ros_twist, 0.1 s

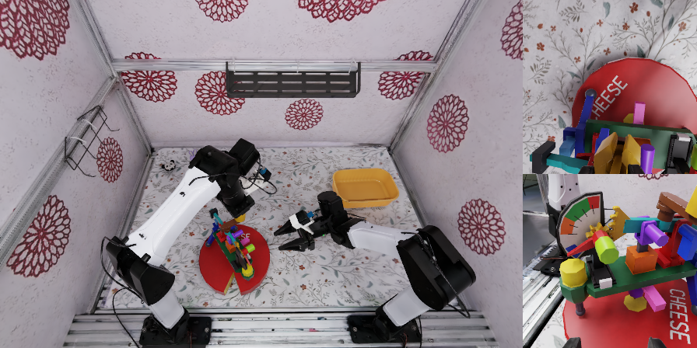R 212 -3 160, -27 95 -17, 96 27 0, 40. L 267 117 255, 19 -12 -97, -79 -61 -8, 20. Camera -129 61 885, 64 -1 -77, -1 -100 0

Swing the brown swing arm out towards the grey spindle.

right_twist: {linear: {x: 0.000, y: 0.000, z: 0.000}, angular: {x: 0.00, y: 0.00, z: 0.00}}
right_gripper: {position: 0.040}
left_twist: {linear: {x: -0.064, y: -0.029, z: -0.005}, angular: {x: 0.19, y: -0.13, z: -1.06}}
left_gripper: {position: 0.019}
